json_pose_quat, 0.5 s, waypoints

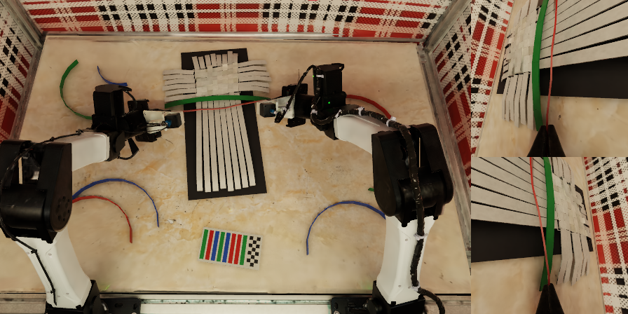R 512 -96 46, 49 68 -55, 75 0 66, 1. L 481 179 38, 60 -57 -56, -74 -14 -65, 1. Camera -2 8 859, 40 -1 -92, -1 -100 1
{"right": {"position": [0.512, -0.096, 0.046], "rotation": [0.008, -0.525, -0.708, -0.473], "gripper": 0.001}, "left": {"position": [0.481, 0.179, 0.038], "rotation": [0.036, -0.593, 0.656, -0.465], "gripper": 0.001}}

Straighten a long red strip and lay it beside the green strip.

{"right": {"position": [0.510, -0.095, 0.039], "rotation": [0.011, -0.530, -0.707, -0.468], "gripper": 0.000}, "left": {"position": [0.484, 0.179, 0.037], "rotation": [0.033, -0.591, 0.656, -0.469], "gripper": 0.000}}
